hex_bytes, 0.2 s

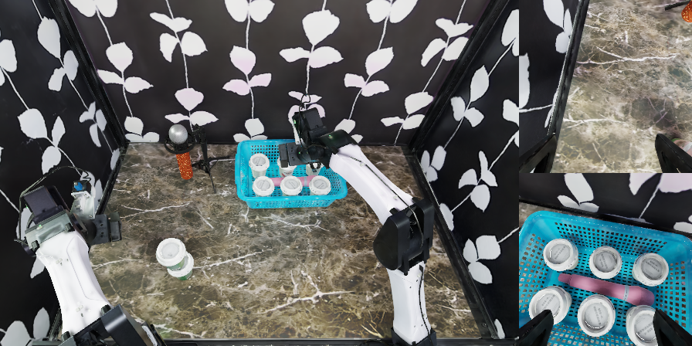R 129 678 635, -14 77 63, 98 0 21, 93. L -389 688 381, -10 82 56, 98 0 18, 93. Camera 879, 2 77 64, 100 -2 0

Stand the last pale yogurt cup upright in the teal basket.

800800800800800800010800800800800800800004
